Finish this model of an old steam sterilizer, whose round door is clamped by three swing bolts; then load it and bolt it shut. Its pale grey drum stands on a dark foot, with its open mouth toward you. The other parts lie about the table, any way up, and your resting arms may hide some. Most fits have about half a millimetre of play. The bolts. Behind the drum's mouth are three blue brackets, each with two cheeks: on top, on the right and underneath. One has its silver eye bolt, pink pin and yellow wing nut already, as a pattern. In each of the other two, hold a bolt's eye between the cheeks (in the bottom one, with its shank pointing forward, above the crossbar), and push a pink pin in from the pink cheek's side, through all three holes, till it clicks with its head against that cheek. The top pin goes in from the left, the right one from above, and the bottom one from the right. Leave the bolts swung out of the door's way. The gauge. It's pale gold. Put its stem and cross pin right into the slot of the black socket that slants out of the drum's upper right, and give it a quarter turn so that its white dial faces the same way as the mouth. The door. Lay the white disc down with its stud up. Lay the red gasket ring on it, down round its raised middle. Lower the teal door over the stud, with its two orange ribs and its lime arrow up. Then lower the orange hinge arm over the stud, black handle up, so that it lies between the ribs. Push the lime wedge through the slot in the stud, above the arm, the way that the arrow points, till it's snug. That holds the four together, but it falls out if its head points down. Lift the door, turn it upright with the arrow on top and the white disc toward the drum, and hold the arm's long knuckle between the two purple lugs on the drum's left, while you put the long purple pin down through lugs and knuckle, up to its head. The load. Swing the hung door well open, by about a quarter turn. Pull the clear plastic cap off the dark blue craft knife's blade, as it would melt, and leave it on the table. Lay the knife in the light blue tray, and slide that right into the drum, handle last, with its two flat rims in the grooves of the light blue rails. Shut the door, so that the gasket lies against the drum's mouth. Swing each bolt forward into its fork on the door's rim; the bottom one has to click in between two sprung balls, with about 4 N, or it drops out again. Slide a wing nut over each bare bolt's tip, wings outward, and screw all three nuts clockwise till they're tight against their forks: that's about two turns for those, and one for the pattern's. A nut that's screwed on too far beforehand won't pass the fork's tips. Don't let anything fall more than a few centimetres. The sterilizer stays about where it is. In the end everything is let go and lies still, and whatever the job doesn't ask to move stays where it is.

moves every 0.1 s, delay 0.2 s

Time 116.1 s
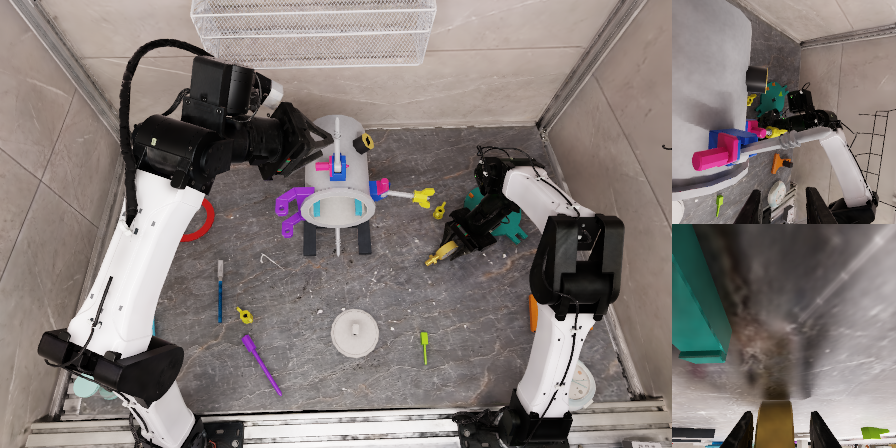C563 R562706336458587474551499414035 L494620346572557540559420510024

R495494500
R495494500
R497494501
R500494502
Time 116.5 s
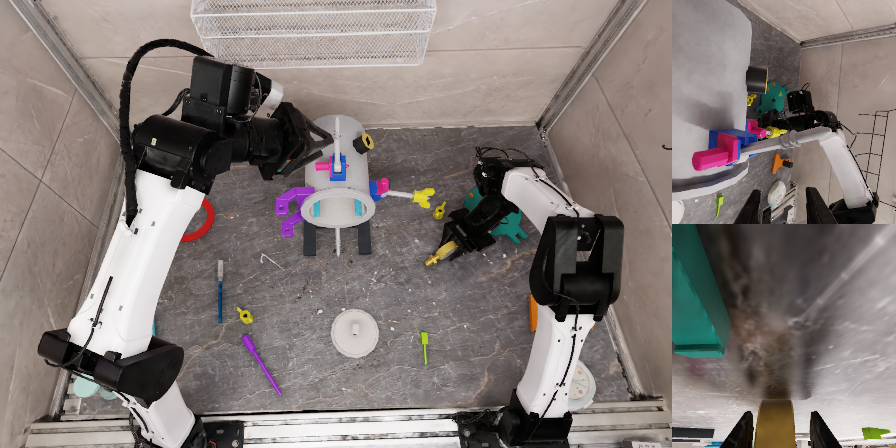C563 R561706336458587474552499414035 L494620346572557540559420510024

R502495503
R502496502
R502498502
R502499501
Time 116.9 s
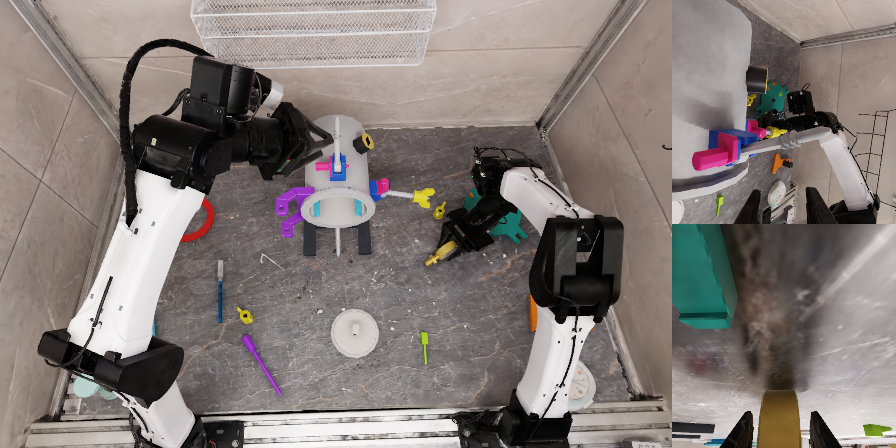C563 R560705336458587474552500414035 L494620346572557540559420510024

R502500501
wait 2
R501500501500500499473
R501500501500500499473
R501500501500500499487
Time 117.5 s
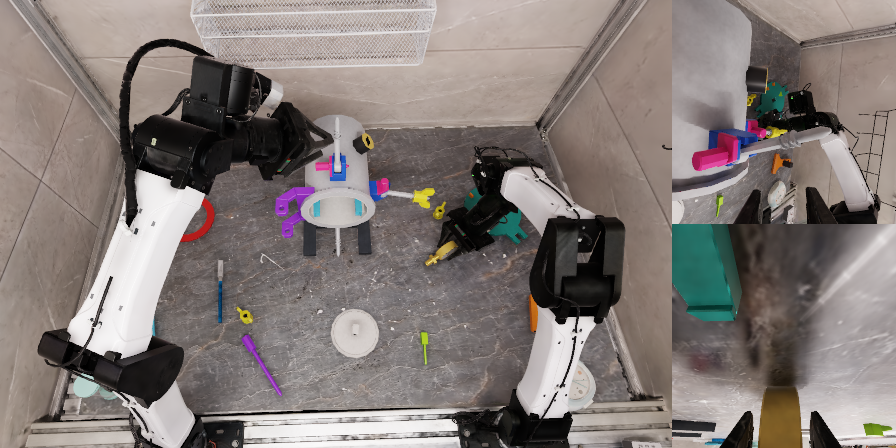C563 R560705336458587475552500414029 L494620346572557540559420510024

R501500501500500499492
R501500501500500499492
R501500501500500499492
R501495500
R500489499
R500480507504500499490
R500472514509500499490
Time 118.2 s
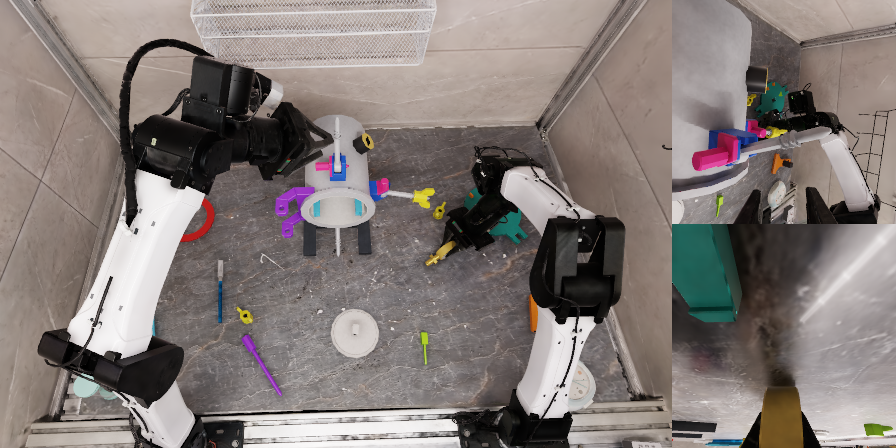C563 R561705336458587475551500414018 L494620346572557540559420510024

R500465523515500499490
R499463527519499498490
R498461531522499497490
R497460535525499497490
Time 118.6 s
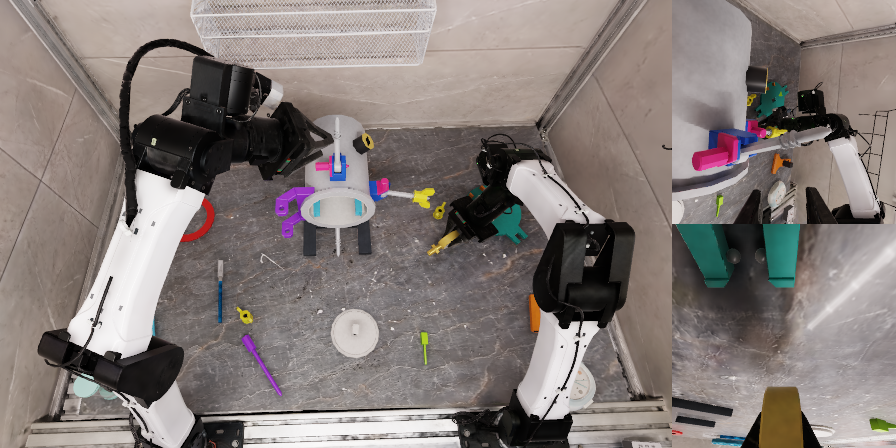C563 R561698341459590484551508414018 L494620346572557540559420510024

R495455537527499497490
R495450539528500497490
R494446539529499497490
R493443540531498497490
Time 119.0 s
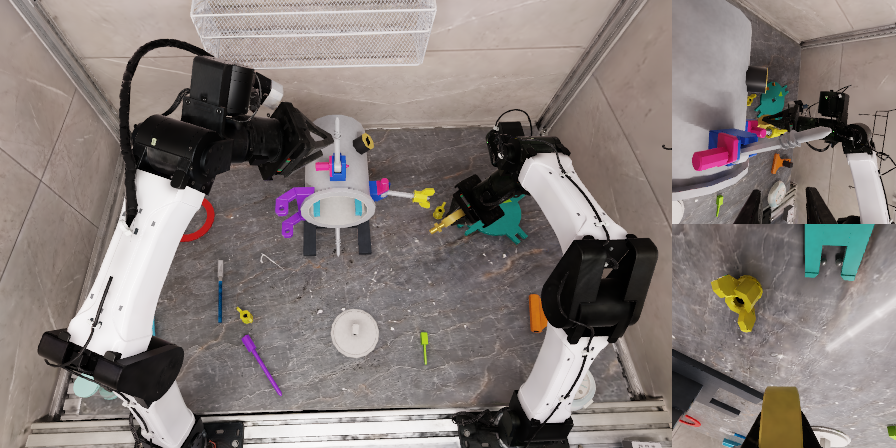C563 R561685349461592504552525418018 L494620346572557540559420510024

R487446537530495497490
R481449536530493497490
R474452534530490496490
R469453533530488495490
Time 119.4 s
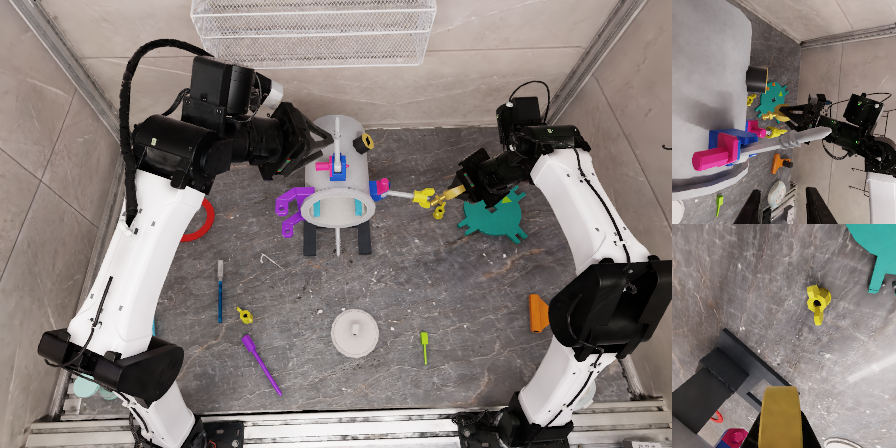C563 R558670358463589526554544428018 L494620346572557540559420510024

R467450531531487495490
R466445531533487495490
R466441528534487496490
R465436526535488497490
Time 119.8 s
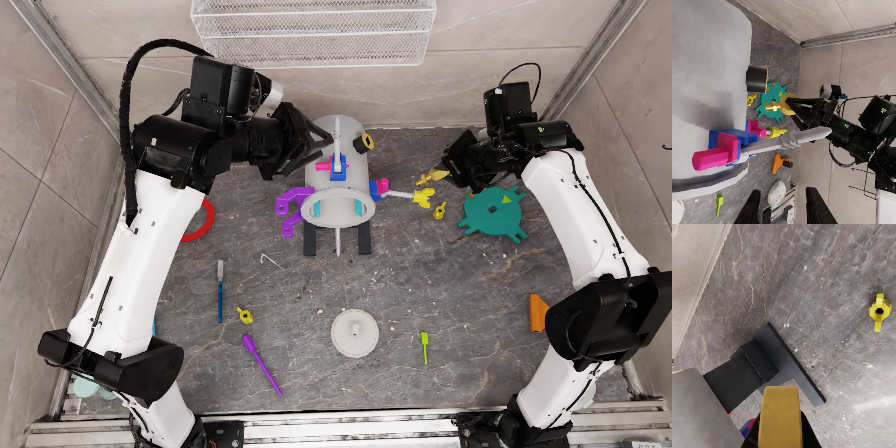C563 R548660363461583541562556445018 L494620346572557540559420510024

R464434523535488497490
R464432520534489498490
R466432517533490498490
R468433515532491499490
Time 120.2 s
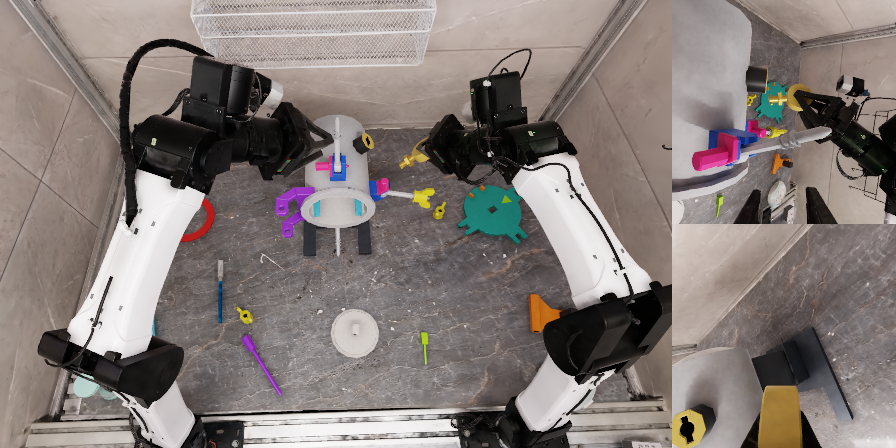C563 R538647366457572554569565467018 L494620346572557540559420510024

R472439512529492500490
R475444510527493501490
R482457509523495501490
R487467509520496501490
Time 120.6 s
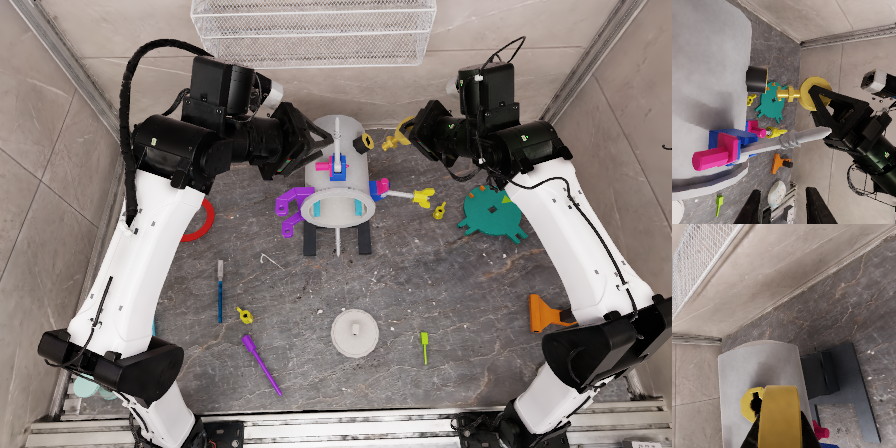C563 R528635367452561563571569487018 L494620346572557540559420510024

R492480509516498501490
R494491509512498500490
R494494509510499500490
R494494509510498500490
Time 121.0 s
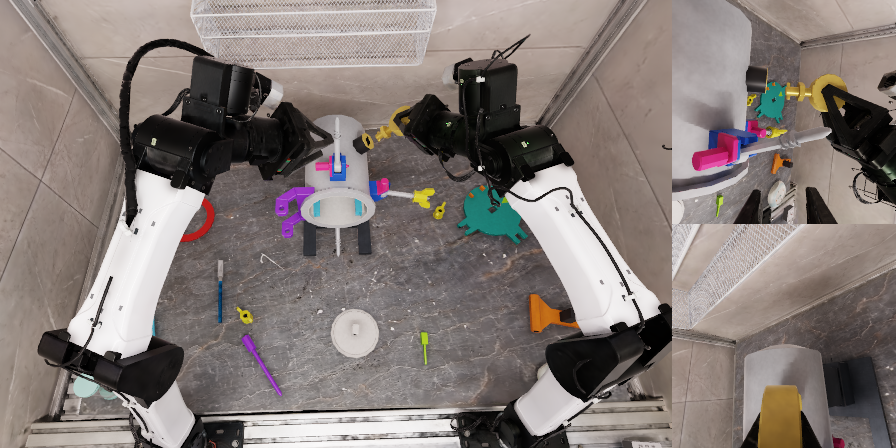C563 R525630367450554568571571496018 L494620346572557540559420510024

R494493508510498501490
R495493507510498501490
R495490506510498501490
R495487506510498501490
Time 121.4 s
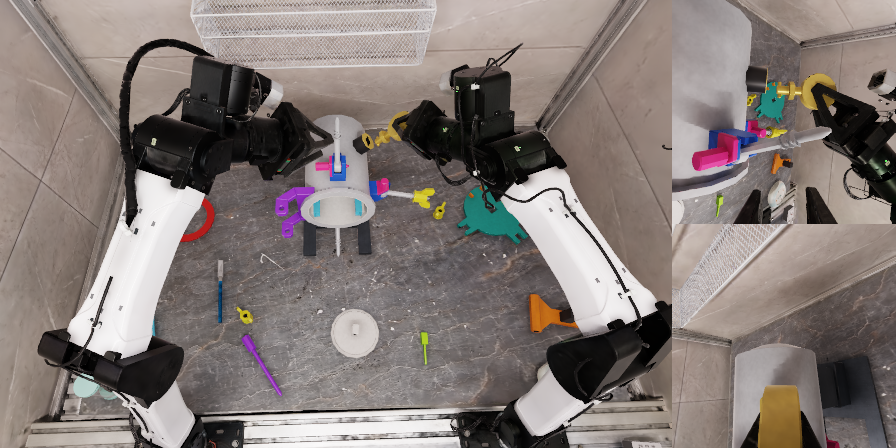C563 R525634367451555567571570495018 L494620346572557540559420510024

R495487506510498501490
R495486506510498501490
R495486506510498501490
R495485506510498501490
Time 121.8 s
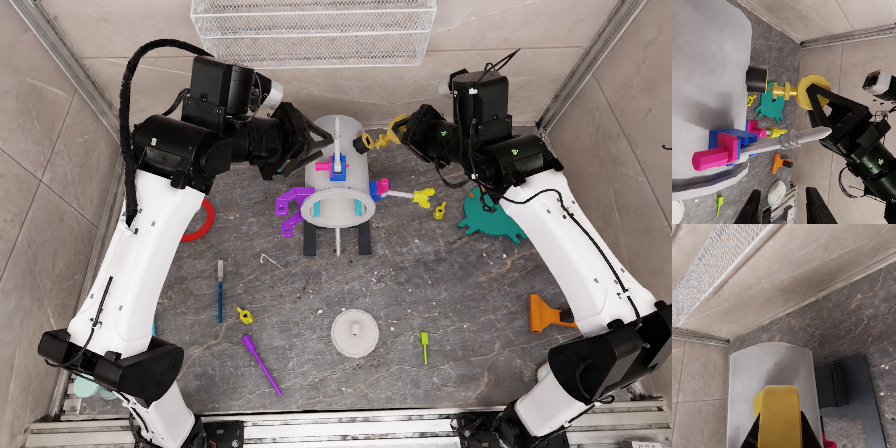C563 R525635367451555567571570495018 L494620346572557540559420510024

R495485506510498501490
R495484506509498501490
R495484506509498501490
R495485506509499501490
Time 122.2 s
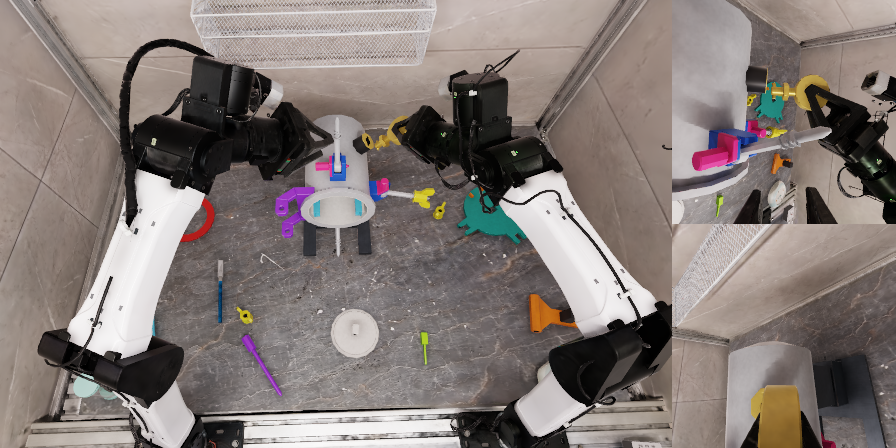C563 R525635367451555567571570495018 L494620346572557540559420510024

R496487505508499501490
R497490504506499501490
R499494504503500501490
R500498503
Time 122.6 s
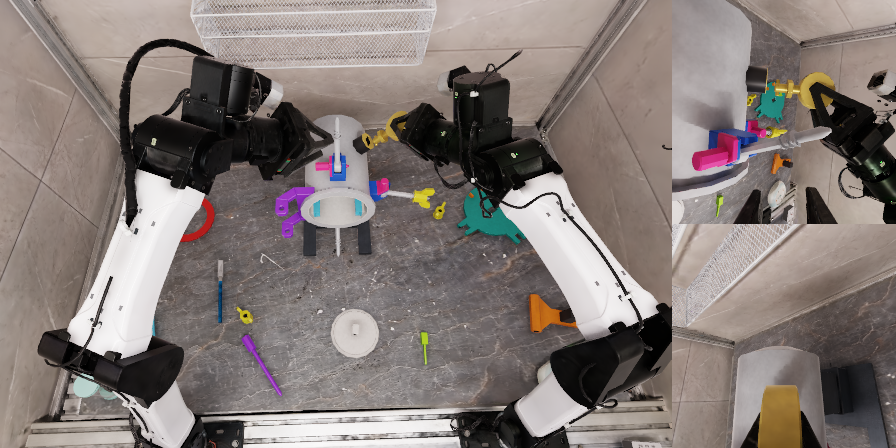C563 R524633368449551570571570500018 L494620346572557540559420510024

hold
R501501501
hold
R501502501
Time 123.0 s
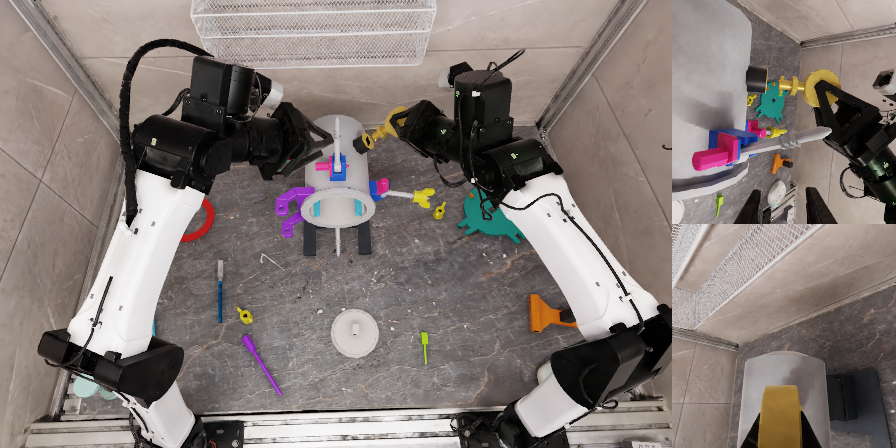C563 R524631368449549571570571502018 L494620346572557540559420510024

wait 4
R499502502
R497503503499500501490
R496506504
R496508505
R494510505498500501490
R493512504
R494512504
R494512504
R495512504
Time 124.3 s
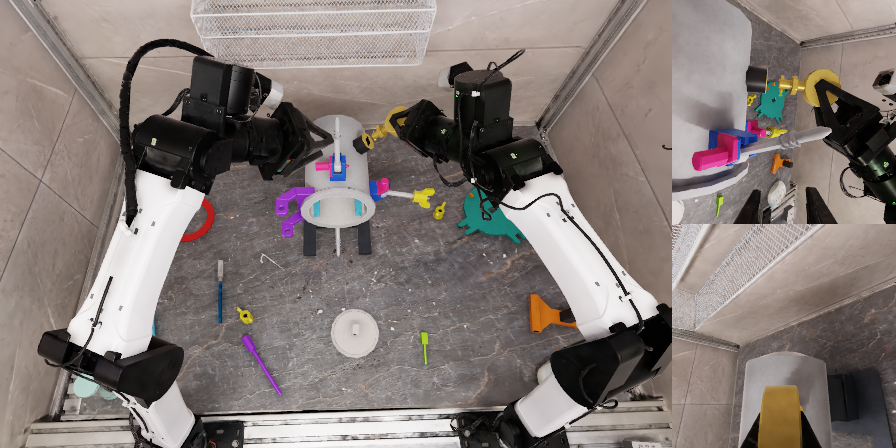C563 R524631369449548571570571502018 L494620346572557540559420510024

R495512504
R495512504
R495512504
R495511503
R497508501
R499504500
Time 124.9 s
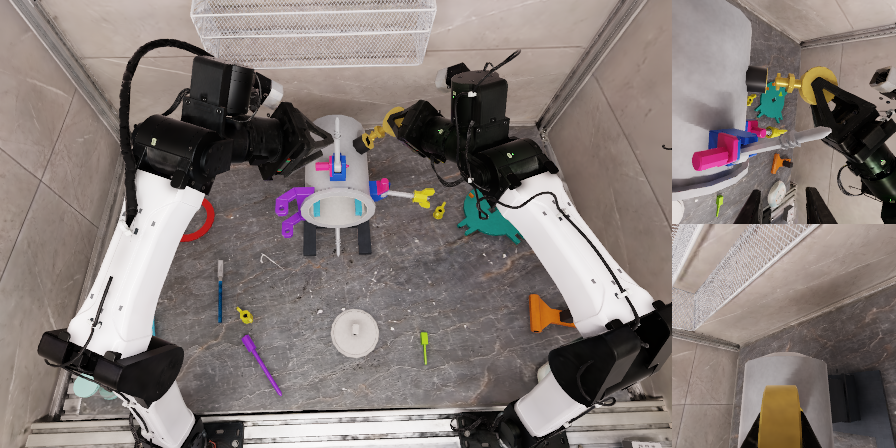C563 R523633369448549570570572502018 L494620346572557540559420510024

hold
hold
hold
hold
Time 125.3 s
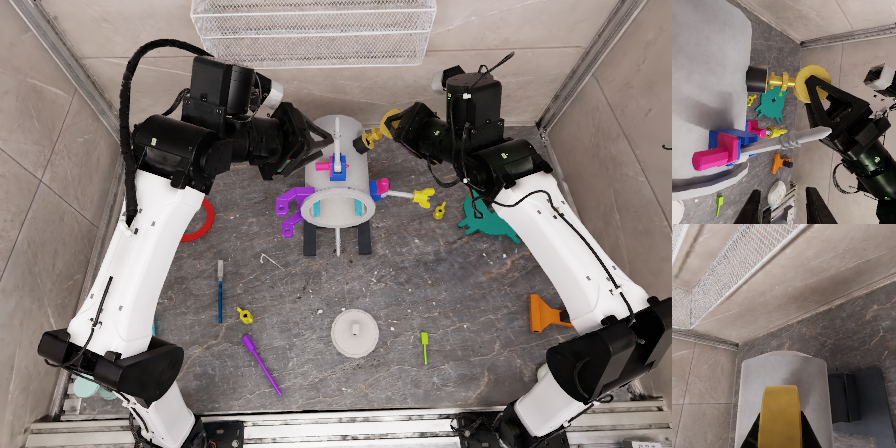C563 R522634370448549570570572501018 L494620346572557540559420510024

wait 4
R501499499
hold
hold
R500498499
R500498499
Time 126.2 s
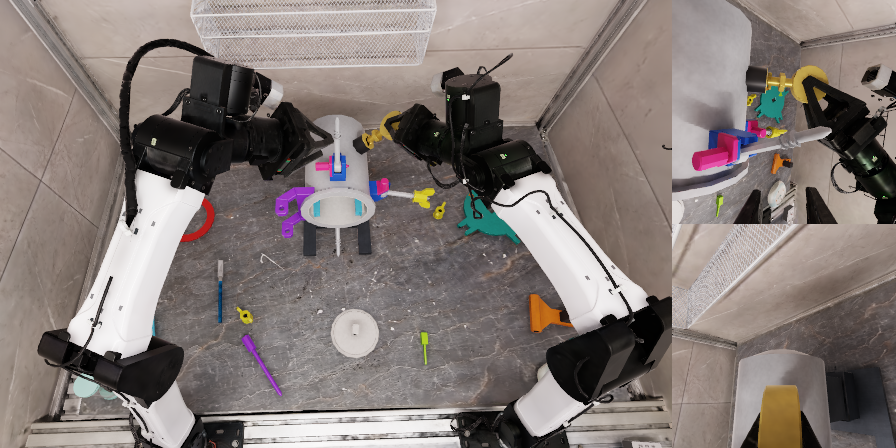C563 R522635369448550570570572501018 L494620346572557540559420510024

R499499499
R498499499
R498500499
R498500498
R496501498
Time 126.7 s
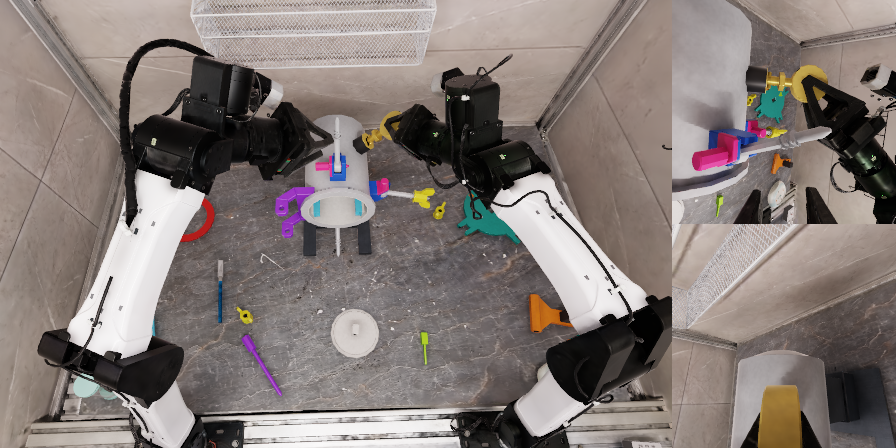C563 R522635370448550570570572501018 L494620346572557540559420510024

R495502498
R494504498
R494505498
R493507499
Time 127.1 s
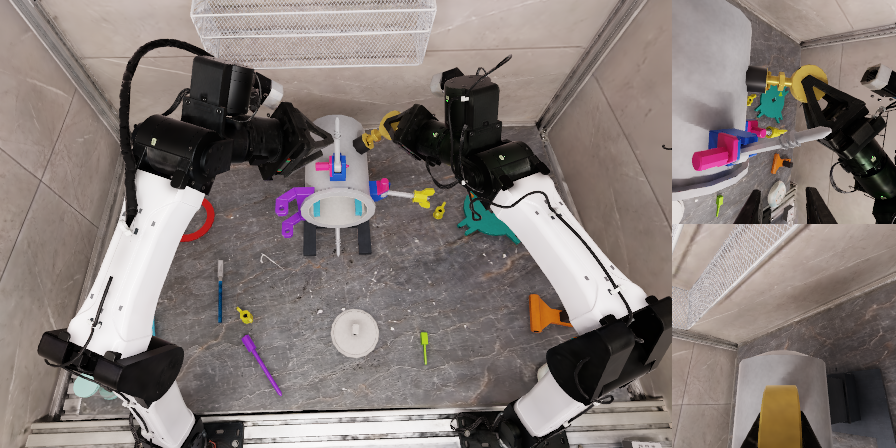C563 R522635370448549570570572501018 L494620346572557540559420510024

R492508499
R490509499
R489510499
R489511499
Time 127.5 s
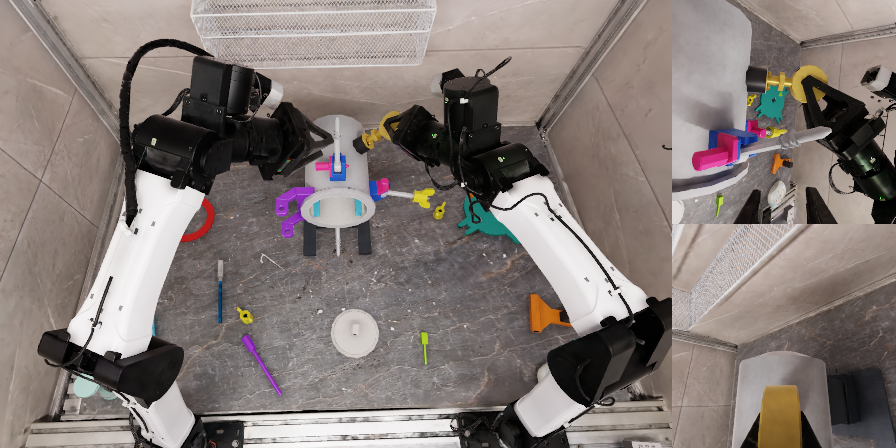C563 R522635370449549571570572501018 L494620346572557540559420510024

R489511499
R489511499
R489511500498498500490
R489511500498498501490
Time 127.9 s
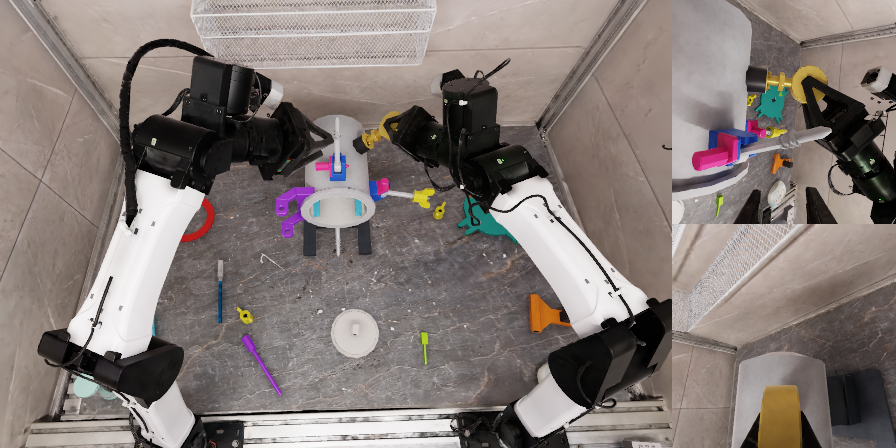C563 R522635369450548572570571501018 L494620346572557540559420510024

R489511500498497501490
R489511500498497500490
R490511500498497500490
R490511500
R490511500
R490511500
R491511500
R491511500
R491511500
R491511500
R493511499497498500490
R496511497496499499490
R498512496496499499490
R497512496496499499490
R497512496496498499490
R497512496496498499490
R497512496496499499490
R497512496496499499490
R497512496496498499490
R497512497496499498490
R497511497496498498490
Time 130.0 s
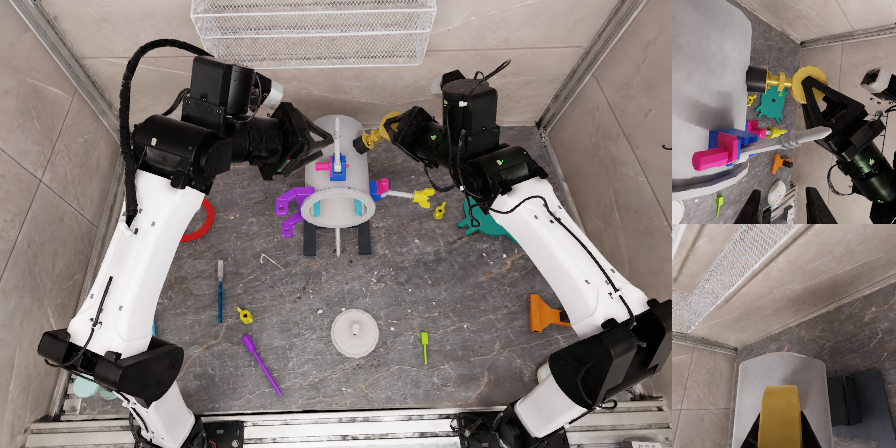C563 R522635369450548572570572501018 L494620346572557540559420510024

R497511497496498498490
R497511497496499499490
R497511497496499498490
R498511497496499498490
R498511497496499499490
R498511497496499499490
R498511497496499499490
R498511497496499499490
R498511497496499499490
R497509496496499499490
R497508496496499499490
R496508496496499499490
R496507495496499499490
R496507495496499499490
R496507495496499499490
R496507495496498499490
R496507495496498499490
R496507495496498499490
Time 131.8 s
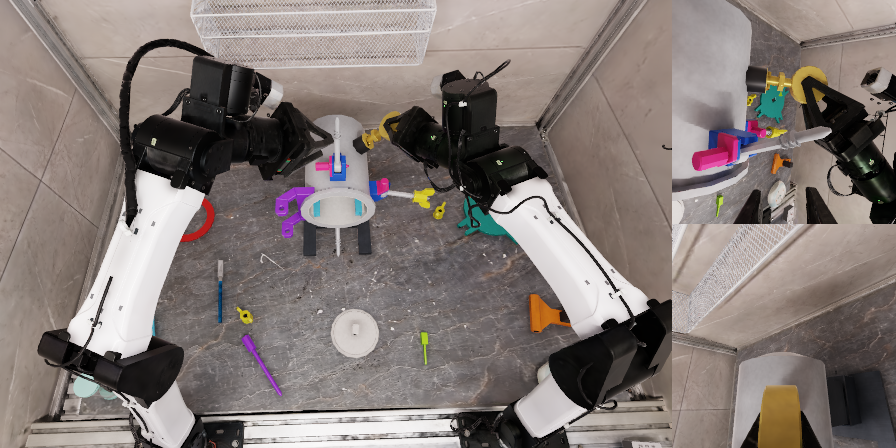C563 R522635369450548572570572500018 L494620346572557540559420510024

R496507495496498499490
R496507495496498499490
R496507495496498499490
R496507495496498499490
R496507495496498499490
R496507495496498499490
R496507495496498499490
R496507495496498499490
R496507495496498499490
R496507495496498499490
R496507495496498499490
R496507494496498499490
R497506493496498499490
R496506492496498499490
R496506492496498499490
R499504493497499499490
R503501493497499500490
R504499493
R504499493
